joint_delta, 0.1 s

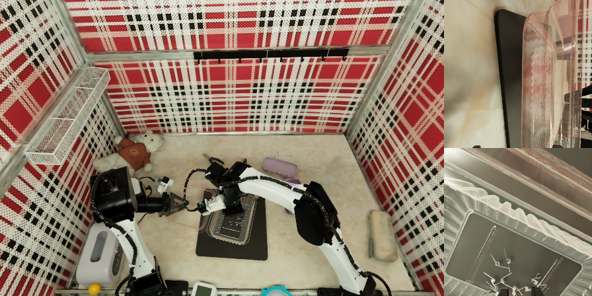R joints 54 132 114 -68 -5 -51, 259 82 69, -3 10 -99, 97 26 -1, 17. L joints 23 116 54 -47 65 31, 295 261 49, 21 -90 -39, -9 -41 91, 48. Camera -148 64 899, 66 5 -75, 5 -100 -3

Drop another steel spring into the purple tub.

R503499484517500512501 L500500500500500500501
